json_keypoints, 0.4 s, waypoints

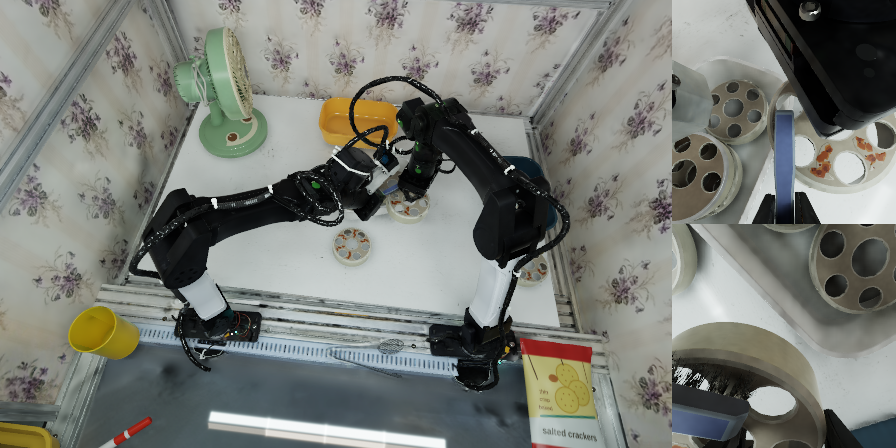R 324 -151 150, -1 -1 -100, 89 -45 0, 42. L 288 -63 175, 46 -60 -66, -79 -61 1, 10. Camera -196 8 894, 49 3 -87, 7 -100 0
{"right": {"points": [324.9, -150.0, 269.8, 296.3, -136.8, 149.9, 352.0, -165.0, 149.8]}, "left": {"points": [233.0, 8.2, 253.9, 276.4, -72.5, 175.0, 300.0, -54.2, 174.8]}}

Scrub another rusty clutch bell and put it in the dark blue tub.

{"right": {"points": [322.8, -150.6, 271.2, 313.2, -147.0, 151.2, 331.0, -156.1, 151.2]}, "left": {"points": [223.5, 10.3, 255.8, 268.7, -67.0, 175.3, 284.7, -55.0, 175.2]}}
